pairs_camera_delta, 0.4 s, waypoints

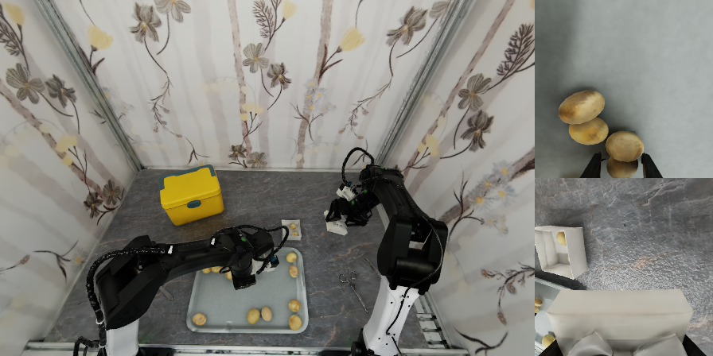R 246 153 799, -43 60 67, 90 30 31, 72. L -78 337 753, -1 69 72, 29 69 -66, 29. Camera 803, 1 -68 -73

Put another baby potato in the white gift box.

R: position x=+0 y=+0 z=+0 rotation rx=+0.0 ry=-0.1 rz=+0.1 grip=-3 | L: position x=-2 y=+2 z=+2 rotation rx=+0.0 ry=-0.3 rz=+0.0 grip=-12
